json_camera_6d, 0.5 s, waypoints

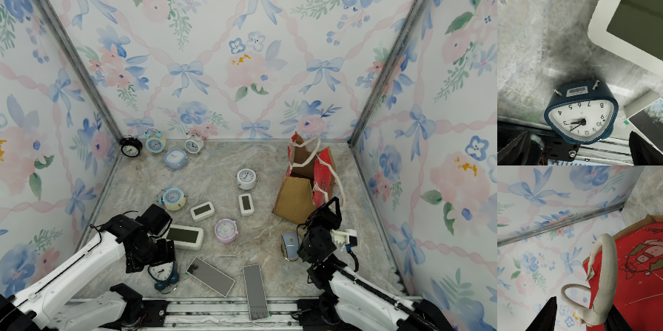R 260 119 758, 52 -68 52, -25 46 85, 44. L -291 308 763, 0 62 78, 96 -21 17, 91. Camera 877, 1 -63 -78
{"right": {"position": [0.260, 0.119, 0.758], "rotation": [0.817, 0.573, -0.066, -0.253, 0.459, 0.852], "gripper": 0.044}, "left": {"position": [-0.291, 0.308, 0.763], "rotation": [-0.276, -0.751, 0.600, 0.961, -0.215, 0.174], "gripper": 0.091}}

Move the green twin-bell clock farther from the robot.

{"right": {"position": [0.234, 0.139, 0.709], "rotation": [0.815, 0.576, -0.067, -0.253, 0.457, 0.853], "gripper": 0.044}, "left": {"position": [-0.290, 0.308, 0.763], "rotation": [-0.272, -0.751, 0.601, 0.962, -0.212, 0.170], "gripper": 0.092}}
